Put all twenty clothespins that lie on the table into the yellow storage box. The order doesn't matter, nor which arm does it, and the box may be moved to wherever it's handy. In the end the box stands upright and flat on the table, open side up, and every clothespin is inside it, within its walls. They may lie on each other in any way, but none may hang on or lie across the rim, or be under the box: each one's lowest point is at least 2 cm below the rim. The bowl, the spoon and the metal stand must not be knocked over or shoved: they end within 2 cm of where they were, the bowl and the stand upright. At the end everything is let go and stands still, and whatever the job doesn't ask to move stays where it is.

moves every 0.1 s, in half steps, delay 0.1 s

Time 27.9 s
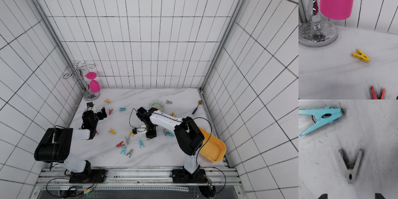C550 R501707349499600503485497599049 L406692391486527595598493517092

R499536502
R497538503
R495532507
R493526508
R493522508
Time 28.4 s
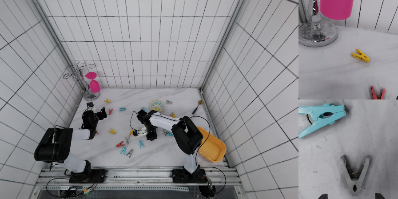C550 R502713348500600502484498599049 L406692391486527595598493517092

R493520506
R496520505
R496520505
R496520505
R496520505
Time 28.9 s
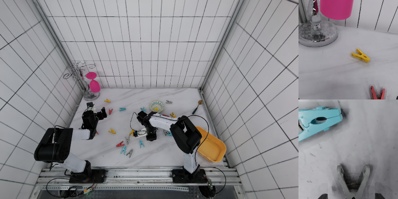C550 R502716348500600503484497599049 L406692391486527595598493517092

R496514505
R497510503
R499506504
R499504502
R499502502
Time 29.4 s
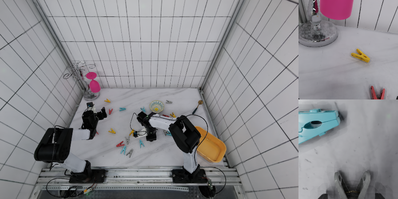C550 R502718348499600503484497599049 L406692391486527595598493517092

hold
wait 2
R499502502500500500460
R500502500500500500460
R500502500500500500471
R500500500500500500485
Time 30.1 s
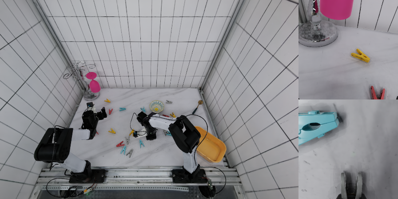C550 R501718348499600503484497599016 L406692391486527595598493517092

R502500501500500500485
R502500501500500500485
R502484501
R502466501
R509436499501508498490
R513404500503514499490
R536388501506524502490
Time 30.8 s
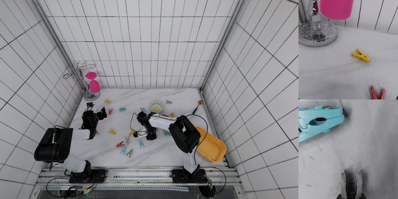C550 R502716348501600501485499599016 L406692391486527595598493517092

R562384495508534503490
R574404489506534500490
R571428486503532497490
R551460485500520494490
R532478488498514493490
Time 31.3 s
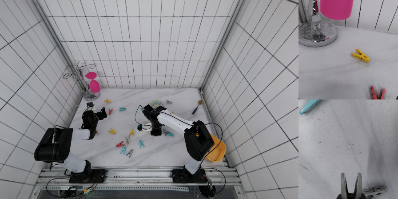C550 R511700348498600505500495600016 L406692391486527595598493517092

R519486494500508496490
R513486499503506497490
R513486500503506499490
R513486500503506499490
R510486502504504500490
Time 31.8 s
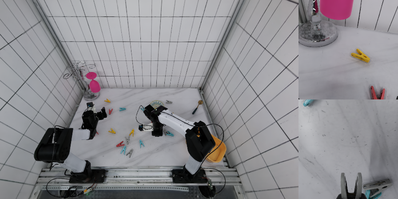C550 R513699347500600503503497600016 L406692391486527595598493517092

R506488502
R502492501
hold
hold
hold
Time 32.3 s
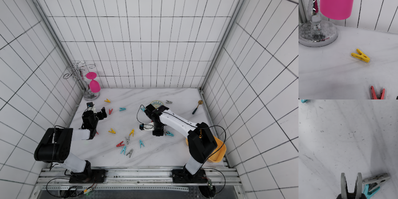C550 R514697347500600505504495600016 L406692391486527595598493517092

hold
R518494498500508500490
R536486494500514500490
R554486492503526499490
R563486491503536499490
R566494488503542499490
R566498490503546499490
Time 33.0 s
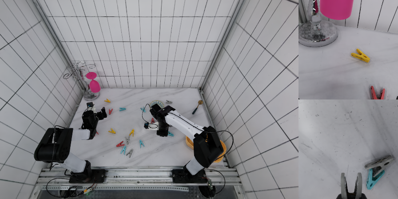C550 R523695346501600506518494598016 L406692391486527595598493517092

R566500490504546500490
R565500492504546500490
R565500492506548500490
R564500494506548500490
R562500495506546500490
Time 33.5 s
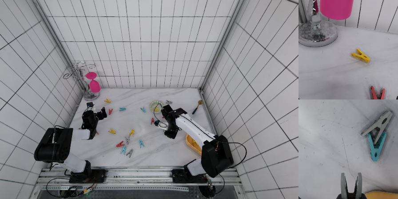C550 R540695343504600508550492586016 L406692391486527595598493517092

R563500498506546500490
R563500496506546500490
R563500496506546502490
R563500496508546503490
R563500496508544503490
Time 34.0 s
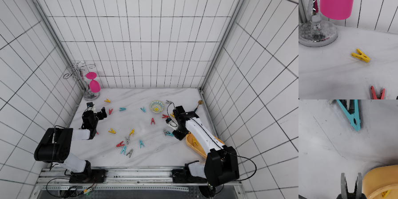C550 R553695341506599509573490568016 L406692391486527595598493517092

R562502495506544502490
R561500497506542502490
R561500497506542502490
R563502496508542503490
R563500498509542503490
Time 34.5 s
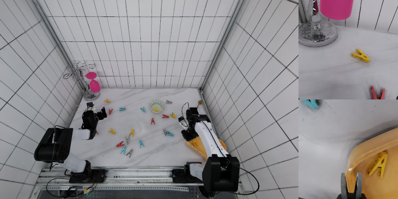C550 R570695337508599509591489539016 L406692391486527595598493517092

R562500500509542503490
R561502503511542504490
R560506505511542504490
R551524506511542504490
R541538511513540505490
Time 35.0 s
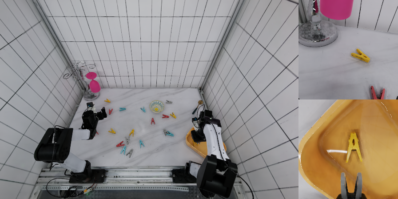C550 R583696333511599509599488511016 L406692391486527595598493517092

R531552514513540505490
R529558519515542506490
R525562524515544506490
R522564527518546504490
R515558529516538502490
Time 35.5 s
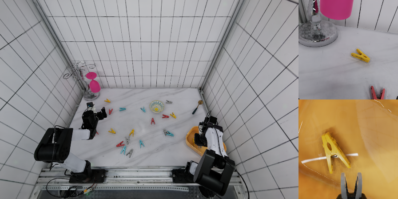C550 R589707330510599508598491483016 L406692391486527595598493517092

R512550532516532502490
R511530534515520499517
R510516531513512499517
R509504527511506500515
R507502522508502501500
